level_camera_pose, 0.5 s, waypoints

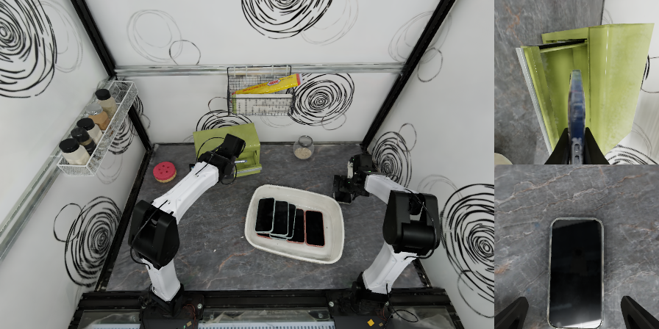R 429 827 561, 10 87 48, 98 0 -20, 93. L -96 680 571, -17 72 68, -10 -69 71, 11. Camera 887, 0 77 64, 100 0 0
R607707390510587548598500480093 L476670393483572568490431571011

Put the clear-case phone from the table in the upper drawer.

R608715392511587547598499479094 L474676398483572567487431571000
